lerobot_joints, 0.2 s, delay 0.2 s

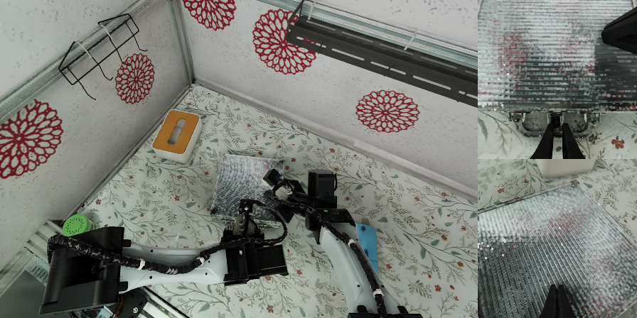R joints 28 131 95 -19 -40 -41, 425 54 76, 9 78 -61, 99 -11 1, 0. L joints -52 111 67 -34 -40 -72, 311 70 57, 62 25 -74, 38 -92 1, 10. Camera 154 -3 764, 42 24 -87, 49 -87 -1
{"right_j1.pos": 28.2, "right_j2.pos": 130.6, "right_j3.pos": 94.6, "right_j4.pos": -19.3, "right_j5.pos": -40.4, "right_j6.pos": -41.1, "right_grip.pos": 0, "left_j1.pos": -51.9, "left_j2.pos": 110.8, "left_j3.pos": 67.1, "left_j4.pos": -34.4, "left_j5.pos": -39.8, "left_j6.pos": -71.7, "left_grip.pos": 11}

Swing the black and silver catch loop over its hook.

{"right_j1.pos": 28.4, "right_j2.pos": 131.5, "right_j3.pos": 95.1, "right_j4.pos": -22.0, "right_j5.pos": -38.4, "right_j6.pos": -41.1, "right_grip.pos": 0, "left_j1.pos": -51.3, "left_j2.pos": 110.8, "left_j3.pos": 67.0, "left_j4.pos": -34.4, "left_j5.pos": -39.8, "left_j6.pos": -70.7, "left_grip.pos": 33}
